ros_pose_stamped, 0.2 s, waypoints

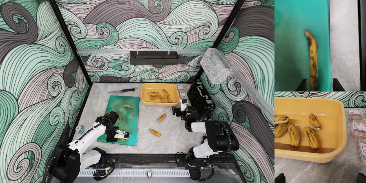R 384 -287 88, 91 14 -39, 13 -99 -3, 93. L 131 205 61, -6 -23 -97, -99 15 3, 33. Camera -134 62 892, 65 0 -76, 0 -100 0
right_pose: {position: {x: 0.3839, y: -0.2871, z: 0.0883}, orientation: {x: -0.833, y: -0.046, z: -0.549, w: 0.051}}
right_gripper: {position: 0.0934}
left_pose: {position: {x: 0.1305, y: 0.2051, z: 0.0613}, orientation: {x: 0.649, y: -0.751, z: 0.067, w: 0.100}}
left_gripper: {position: 0.0330}

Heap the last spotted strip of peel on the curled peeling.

right_pose: {position: {x: 0.3840, y: -0.2871, z: 0.0885}, orientation: {x: -0.833, y: -0.046, z: -0.549, w: 0.051}}
left_pose: {position: {x: 0.1400, y: 0.1962, z: 0.0443}, orientation: {x: 0.653, y: -0.747, z: 0.082, w: 0.096}}
left_gripper: {position: 0.0341}
